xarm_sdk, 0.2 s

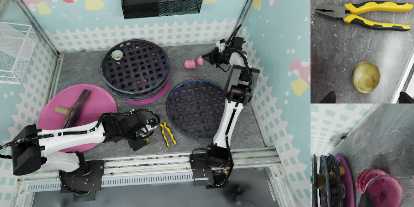R 561 -357 91, 57 65 -50, -10 -55 -83, 1. L 116 17 80, 15 -36 -92, -93 -36 -1, 78. Camera -139 -50 899, 46 -1 -89, -6 -100 -2
right.set_servo_cartesian([561.0, -356.8, 91.2, -121.0, -14.4, -32.6])
right.set_gripper_position(8)
left.set_servo_cartesian([116.3, 17.4, 80.3, -179.2, -22.7, -69.1])
left.set_gripper_position(713)

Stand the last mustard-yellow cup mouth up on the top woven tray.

right.set_servo_cartesian([561.4, -357.3, 94.5, -120.9, -14.8, -32.7])
right.set_gripper_position(0)
left.set_servo_cartesian([103.8, 15.6, 64.8, -179.8, -21.3, -69.9])
left.set_gripper_position(726)
